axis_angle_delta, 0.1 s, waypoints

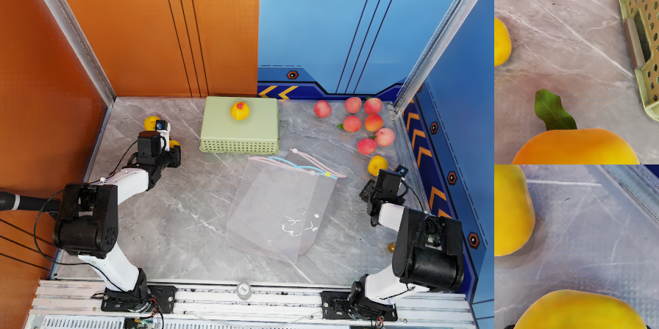R 338 -431 24, 54 -40 -74, -59 -81 0, 71. L 460 276 82, 77 -5 -63, -6 -100 0, 58. Camera -99 -11 933, 51 3 -86, 3 -100 -1

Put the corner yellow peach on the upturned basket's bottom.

right position: 0.0 0.0 0.1; rotation: -0.40 -0.15 0.91 0.2; gripper: 6.0
left position: 0.4 -0.9 4.5; rotation: 0.02 0.99 0.12 1.9; gripper: 5.3
